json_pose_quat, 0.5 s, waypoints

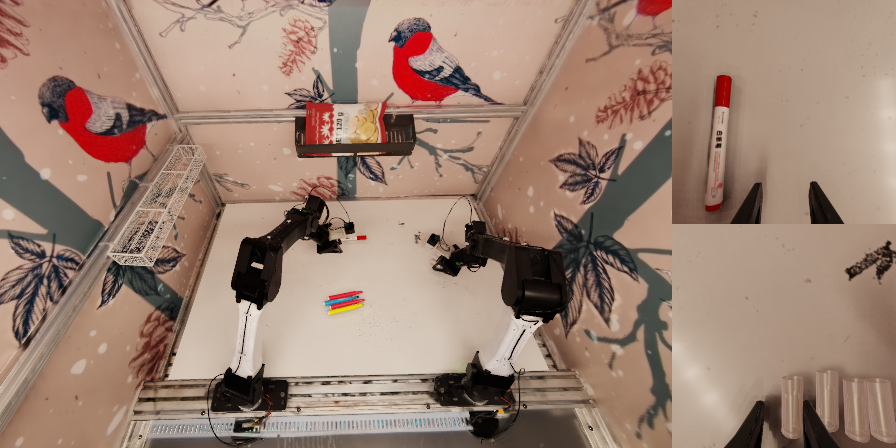R 393 -307 15, 30 38 -87, 77 -63 -2, 28. L 448 52 68, 10 -58 -81, -100 -6 -8, 31. Camera -116 63 881, 64 0 -77, -2 -100 -1
{"right": {"position": [0.393, -0.307, 0.015], "rotation": [0.114, -0.876, -0.412, -0.223], "gripper": 0.028}, "left": {"position": [0.448, 0.052, 0.068], "rotation": [0.184, 0.682, -0.662, 0.252], "gripper": 0.031}}

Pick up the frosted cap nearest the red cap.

{"right": {"position": [0.394, -0.305, 0.012], "rotation": [0.114, -0.874, -0.417, -0.222]}, "left": {"position": [0.253, 0.053, 0.104], "rotation": [0.180, 0.718, -0.609, 0.285]}}
